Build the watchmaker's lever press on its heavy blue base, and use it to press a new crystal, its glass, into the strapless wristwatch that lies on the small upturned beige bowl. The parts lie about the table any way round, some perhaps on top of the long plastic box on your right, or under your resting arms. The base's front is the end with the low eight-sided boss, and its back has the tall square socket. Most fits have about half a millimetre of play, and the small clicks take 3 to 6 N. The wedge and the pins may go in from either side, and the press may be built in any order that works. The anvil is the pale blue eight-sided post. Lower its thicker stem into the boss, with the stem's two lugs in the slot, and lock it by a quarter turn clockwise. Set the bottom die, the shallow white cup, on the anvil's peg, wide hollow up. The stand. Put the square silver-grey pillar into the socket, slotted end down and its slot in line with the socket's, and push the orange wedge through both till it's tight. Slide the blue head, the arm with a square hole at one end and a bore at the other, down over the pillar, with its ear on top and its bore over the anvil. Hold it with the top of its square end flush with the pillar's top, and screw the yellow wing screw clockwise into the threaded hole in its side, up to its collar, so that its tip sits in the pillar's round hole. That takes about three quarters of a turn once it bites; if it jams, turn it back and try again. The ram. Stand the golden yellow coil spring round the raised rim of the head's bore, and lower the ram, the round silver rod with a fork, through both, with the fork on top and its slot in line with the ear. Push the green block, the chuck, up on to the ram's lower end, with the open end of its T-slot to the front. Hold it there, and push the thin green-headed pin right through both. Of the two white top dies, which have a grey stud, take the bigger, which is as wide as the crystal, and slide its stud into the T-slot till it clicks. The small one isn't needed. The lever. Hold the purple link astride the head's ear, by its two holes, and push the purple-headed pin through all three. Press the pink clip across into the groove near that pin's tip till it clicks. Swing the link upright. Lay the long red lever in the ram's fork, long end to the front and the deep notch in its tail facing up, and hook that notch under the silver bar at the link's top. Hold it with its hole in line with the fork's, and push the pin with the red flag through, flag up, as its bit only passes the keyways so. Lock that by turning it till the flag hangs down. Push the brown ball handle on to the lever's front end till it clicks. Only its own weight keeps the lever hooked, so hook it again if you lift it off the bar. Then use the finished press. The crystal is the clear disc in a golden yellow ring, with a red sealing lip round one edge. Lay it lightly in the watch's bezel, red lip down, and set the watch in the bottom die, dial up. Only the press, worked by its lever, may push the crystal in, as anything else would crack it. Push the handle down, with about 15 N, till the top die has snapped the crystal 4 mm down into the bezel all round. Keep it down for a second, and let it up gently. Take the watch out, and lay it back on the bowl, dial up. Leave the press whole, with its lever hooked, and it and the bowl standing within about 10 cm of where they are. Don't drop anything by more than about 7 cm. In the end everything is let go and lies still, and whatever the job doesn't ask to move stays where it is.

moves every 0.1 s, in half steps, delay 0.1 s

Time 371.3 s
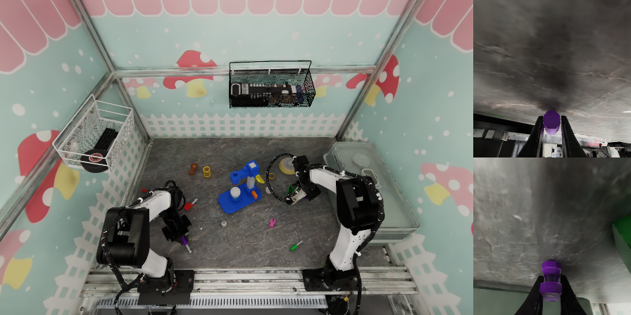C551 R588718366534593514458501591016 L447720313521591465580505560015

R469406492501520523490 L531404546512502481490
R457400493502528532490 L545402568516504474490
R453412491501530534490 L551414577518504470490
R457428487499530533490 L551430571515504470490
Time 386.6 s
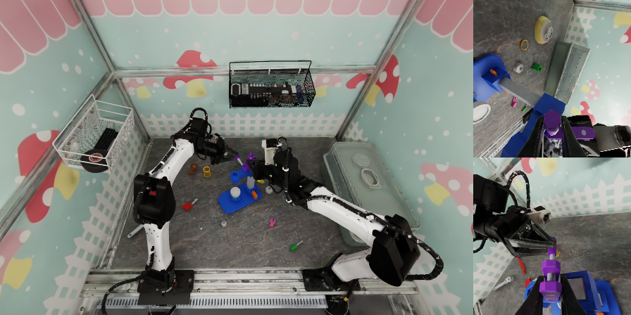C551 R513656370439534572576550542016 L503665384589546503543413525015

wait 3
L501504499
R500498500 L503502497
L503502497
L503500497
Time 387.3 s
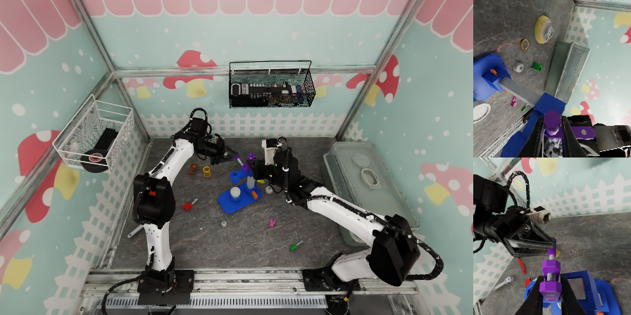C551 R513656370439534572576550542016 L503666384589546503544414525015

L503498497
L501496499
L503496500
L501496501
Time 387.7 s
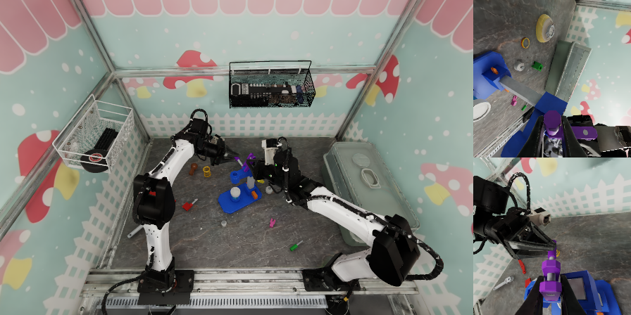C551 R513656370439534572576550542017 L503666383589546503544414526015

L501496501
L501496501
hold
hold
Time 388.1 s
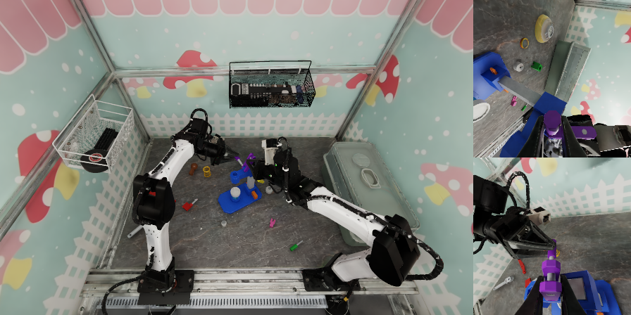C551 R513656370439534572576550542017 L503665383589546503544414525015

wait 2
L500502500
L503504500
L503504497
L504502496
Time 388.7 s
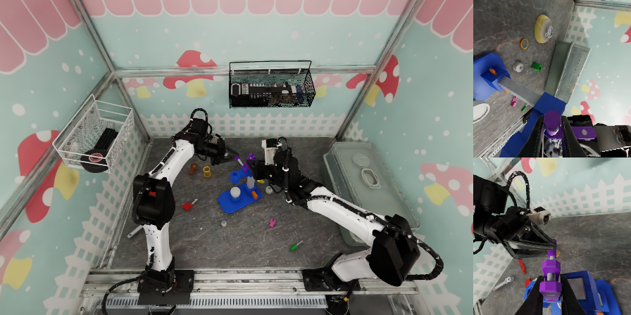C551 R513656370439534572576550542017 L503666383589546503544413525015

L503500494
L504498496
L504498496
L503498497
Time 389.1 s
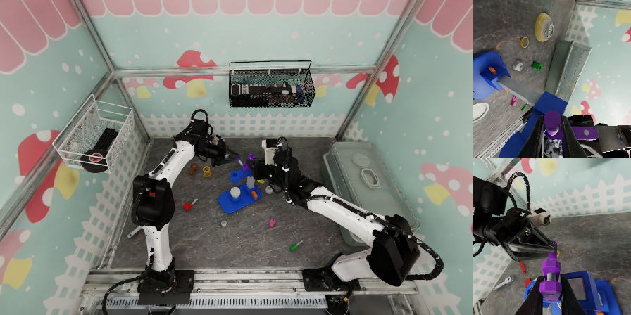C551 R513656370439534572576550542017 L504666382589546503544414525015

R500498500
R500496500
R500496500 L501498499
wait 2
R500496500
R500496500
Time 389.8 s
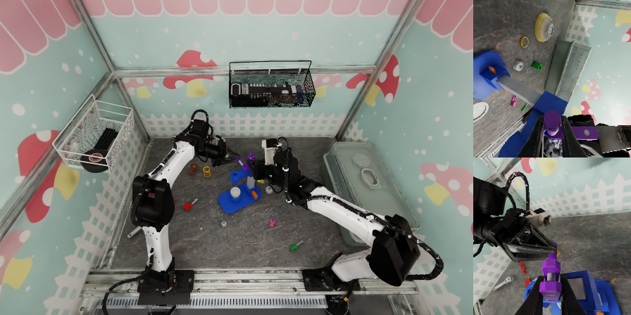C551 R513656370439534571576550542017 L504666382589546503544414525015

hold
hold
hold
R499496501 L501496501
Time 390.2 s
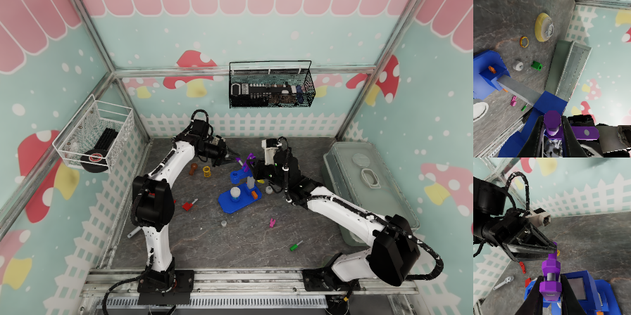C551 R513656370439534571576550541017 L504666382589546503544414525015

R499496501 L501494501
R499496501 L501494499
R499496501 L501494499
R499496501 L503496497
L504496496
L505496491
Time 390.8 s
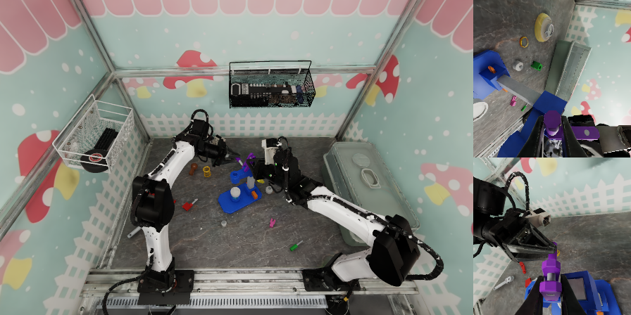C551 R513655370439534571576550541017 L504665382589546504544414525015

L508498488
L508500488
L504500493
L505500491
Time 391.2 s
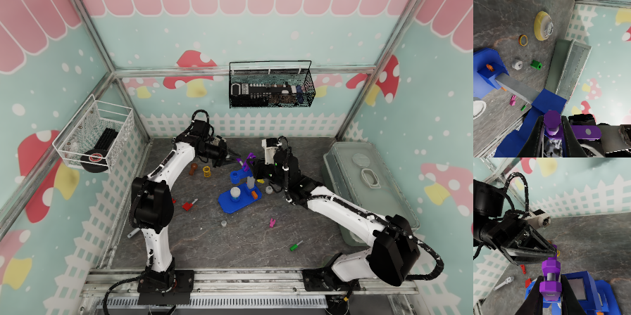C551 R513655370439534572576550541017 L505665380589546504544414525015

L508500488
L507500490
L507500490
L504500496
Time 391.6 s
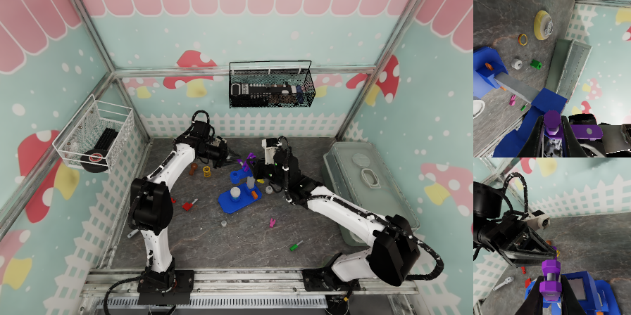C551 R513655370439534572576550541017 L505665379589546504544414525015

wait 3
L503500497
L503500494
L505500491
L505500489
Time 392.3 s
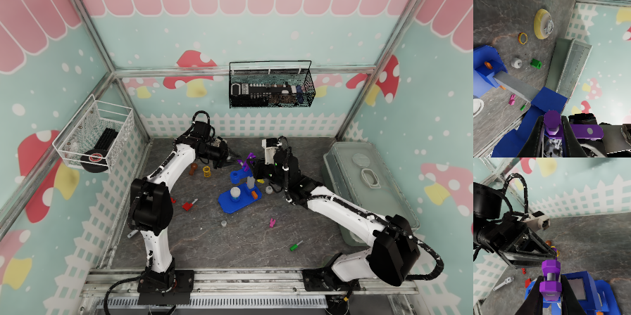C551 R513655370439534572576550541017 L506665379589546504544414525015

L507500487
L507500487
L508500486
L508500486
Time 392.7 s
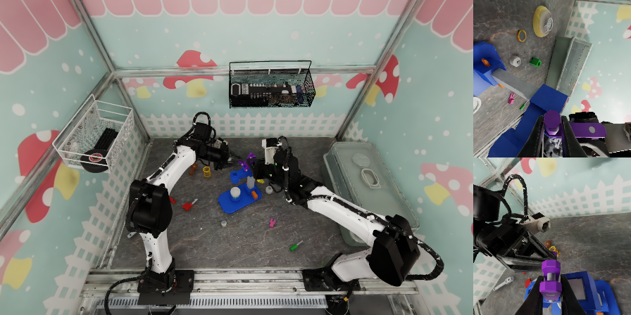C551 R513655370439534572576550541017 L507665377589546503544413525015

L507500487
L507498487
L507500490
L507500490
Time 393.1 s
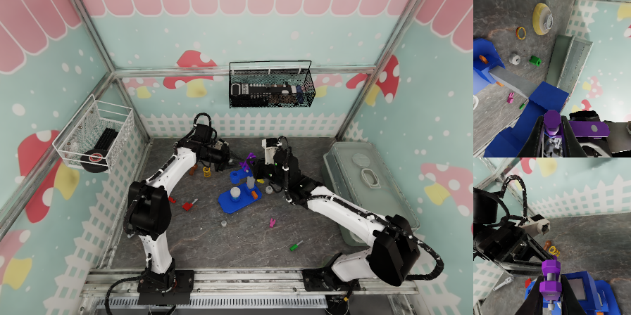C551 R513655370439534572576550541017 L507665375589546504544413525015

L504498493
L503498494
L504498496
L504500496
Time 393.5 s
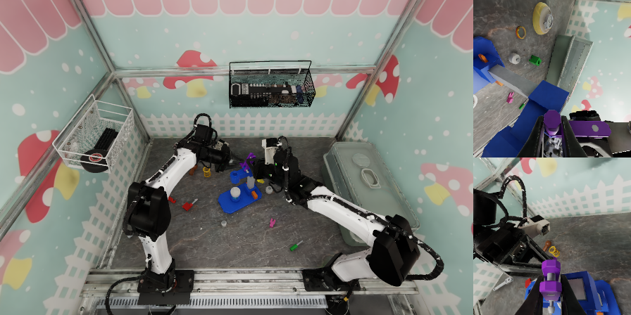C551 R513655370439534572576550541017 L508665375589546504544414525015

L504500496
L504500496
L504500496
L503500497
L504500496
L504500496
L503500497
L503500497
L503500497
R497498500496500510490 L501500496499502499514
R496494502491498521490 L500500497499502499511
R499498501487496531490 L499500499499500499509
R504498501483496539490 L487504507
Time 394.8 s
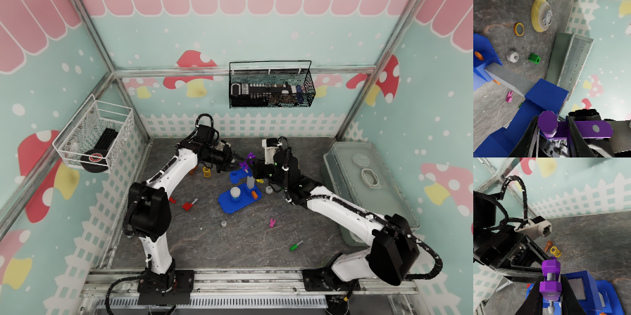C551 R513655371438533571575552540017 L509665373589546503544413524026

R506500503484496534490 L479500502499498501500
R504502501487498529490 L467496497496500502500
R504502501491500519514 L448488497497498503500
R504502501493500513511 L431478497
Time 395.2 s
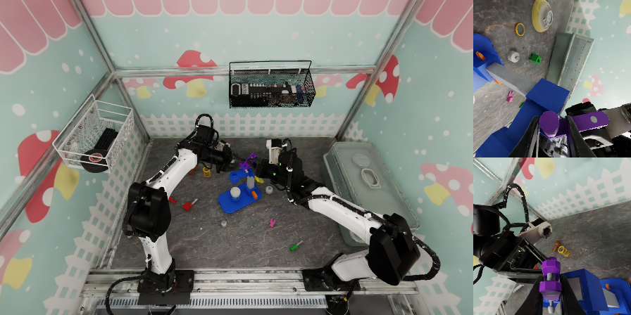C551 R514656371433529568566566536017 L509665373589546502544413524026

R504504501496500507509 L428468503510496510500
R508518497492500500500 L430464513526492516500
R510530496489500495500 L445462506537490525500
R513536493487500493500 L455464498543488530500
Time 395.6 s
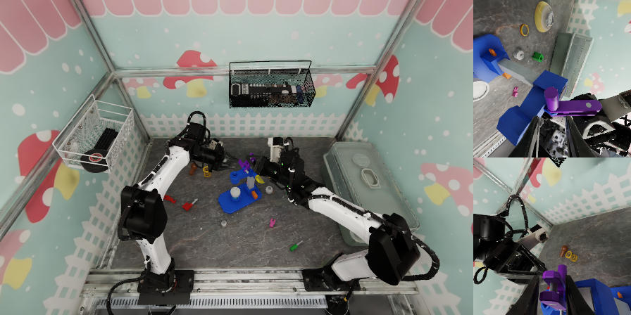C551 R513652372431522569560571538027 L501661371588548504546414520026

R521536484486500492500 L469470489547484534500
R529536475486500492500 L480484481546482536500
R541530457486498489500 L495498473545480537511
R552518439490496488500 L502502477549478536511
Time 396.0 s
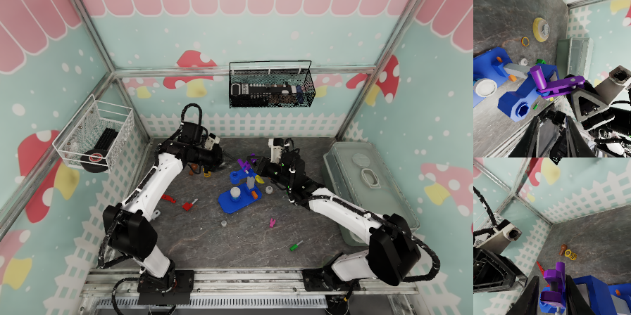C551 R515654371430523568560571537027 L500653364581555518556417502028

R552514439495486479500 L508510480550474534506
R547520445501476470500 L514516480552472533500
R532536461498480470500 L502512507539472523500
R523546467496476469500 L503518514537470519500
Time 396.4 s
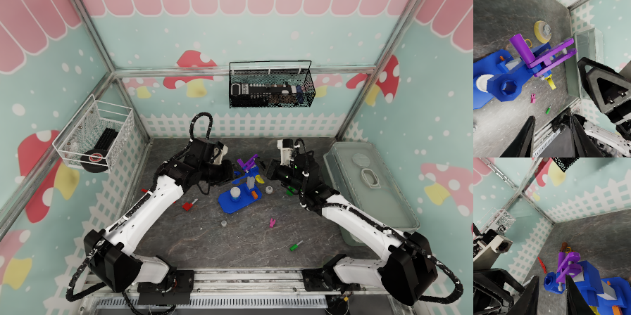C551 R521649365428521566560567544027 L506654350573561530567427484036

R520540467498474468500 L509524514539468517500
R523532470499474469500 L510530504536470518500
R522518471504474470500 L518528495536474515500
R521508470506474470500 L514524505537472513500
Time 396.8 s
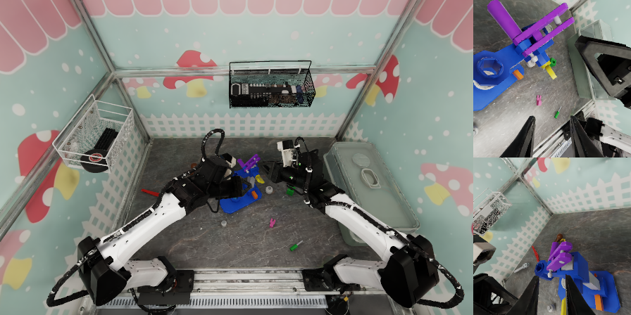C551 R524652363425528560562559551027 L510659343568562539573435477036

R522506471506474473500 L516532504536470512500
R523508473504476473500 L520538500534472511500
R525508474502478474500 L518540504534472508500
R525510474501478476500 L519538507534472508500
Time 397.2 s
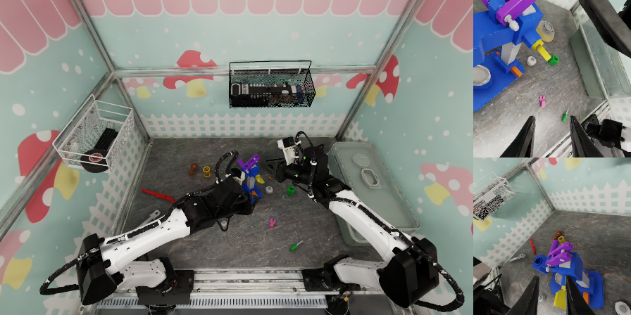C551 R526650362422530554562548562027 L516666335563561548577445469036

R525510477498484482500 L520540508534472508500
R522512480495488485500 L523546508533474506500
R521512484493492487500 L521556509531474508500
R517512483491494489500 L519562509531474508500
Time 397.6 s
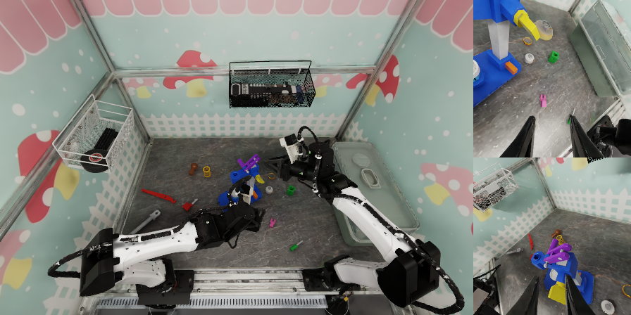C551 R529647362420532551560539569027 L523676326559557557581454462036

R512516484488496492500 L521560509533474509500
R508522483487496493500 L521558509533474506500
R508524483487498493500 L520560514534474508500
R510522484487498493500 L519562515536476509500
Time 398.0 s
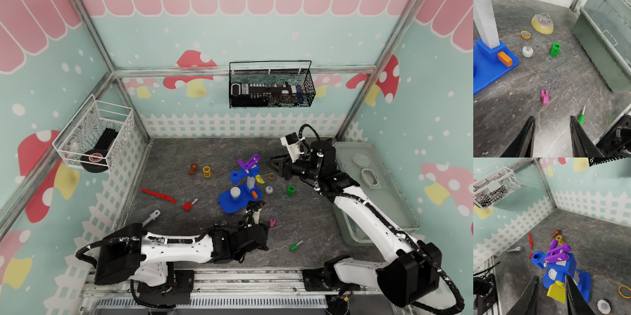C551 R530646362420533550560537571027 L528687321555555563583464459036

R510522484487498493500 L517562517537476510500
R508520486486500495500 L515562519537478513500
R505516489489500495500 L509558522536480515500
R504510490491500497500 L505548527534480513500
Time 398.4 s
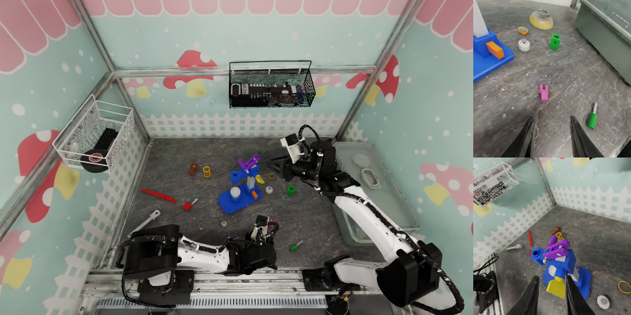C551 R530648361420536549560538570027 L534701317550550571587476456036

R503506491 L501536528530480512500
R501502496 L499528530527482509500
L499520533524484509500
L501514534523484508500
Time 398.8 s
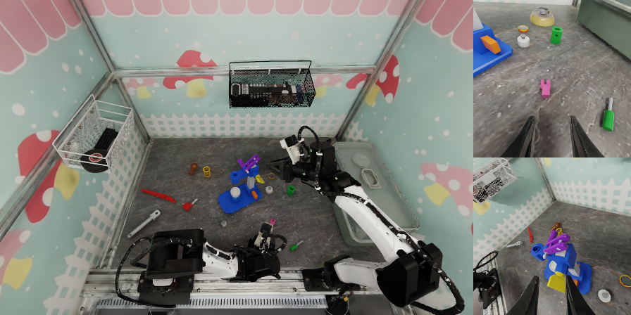C551 R531649360421538548561540569027 L535709316546546576588487455036

R500496500 L501510534521484509500
L498506531519486507500
L495510531517486508500
L492512534516486510500
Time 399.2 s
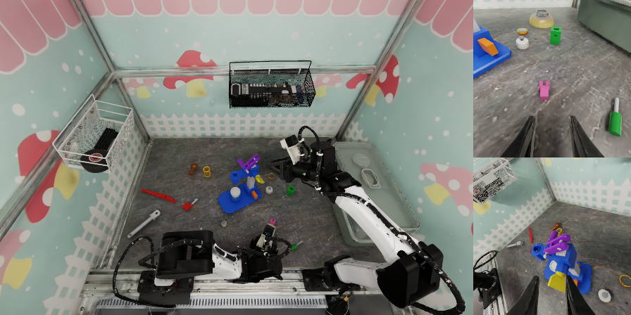C551 R531649360421538548561540569027 L537711317545543578588492454036

L492518534516484510500
L491516533516484510500
L488510533513484507500
L487504531511484505500
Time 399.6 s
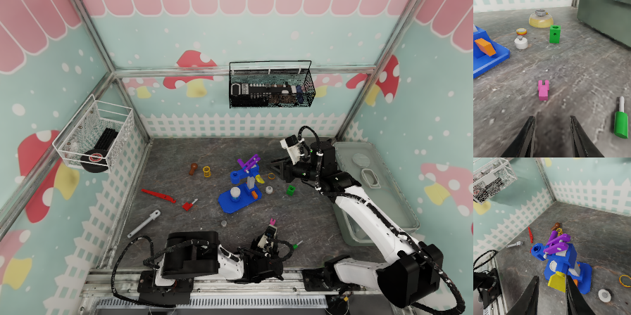C551 R531649360421538548561540569027 L538713317544543579589496454036

L487502531511484503500
L487502531511484503500
L487502531510484504500
L488502524510488504500
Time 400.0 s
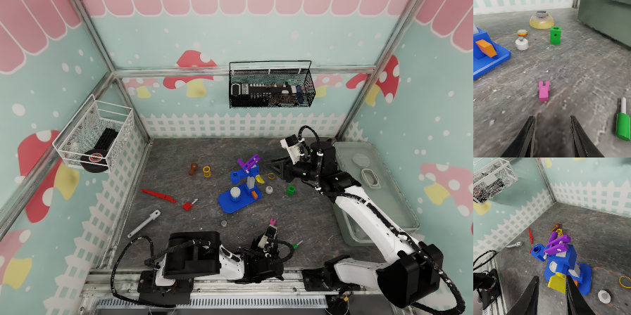C551 R531649360421538548561539569027 L538713318543541580589497455036

L489500520506490503500
L489500514504492501500
L493500507
L499502501
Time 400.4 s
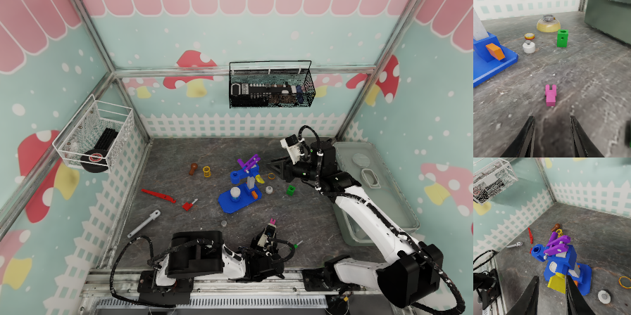C551 R531648360421537548561539569027 L536713321538539584591499459036

hold
hold
hold
hold
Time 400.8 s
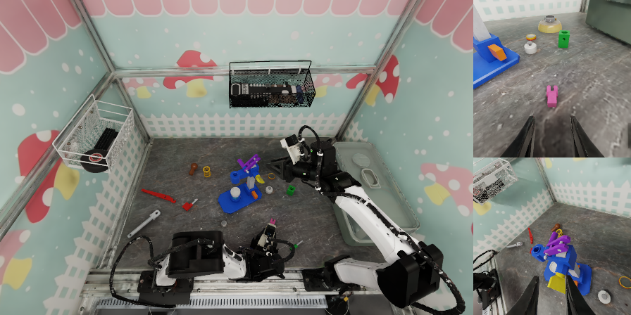C551 R531648360421537548561539569027 L536713321537539584591500459036

L510506512500502500500
L518510522500504500500
L519510524
L519508521499506499500
L522506515499508499500
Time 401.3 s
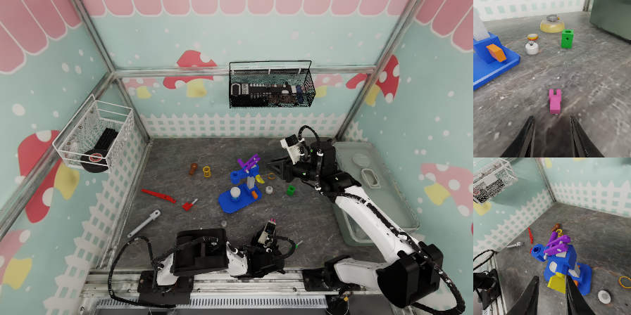C551 R531649360421538548561539569027 L537715325536538585592501461036

L522506515499508499500
L517506511499506499500
L516506510499506499500
L514506508499506499500
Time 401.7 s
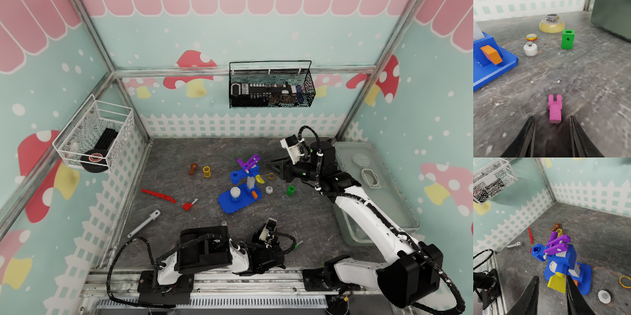C551 R531649360421538548561539569027 L538716327536538585592501461036

L514506511
L513508512
L513504507
L513502501
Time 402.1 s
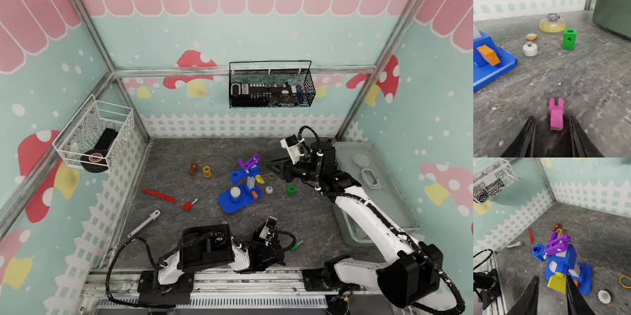C551 R531649360421538548561539569027 L539717330536538585592501461036

L513500495
L513500495
L510500496
L510500496
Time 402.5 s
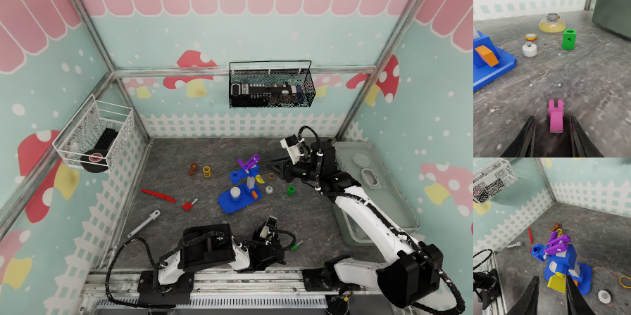C551 R531649360421538548561539569027 L539717330536538585592500461036

L508500497
L506500497
hold
hold
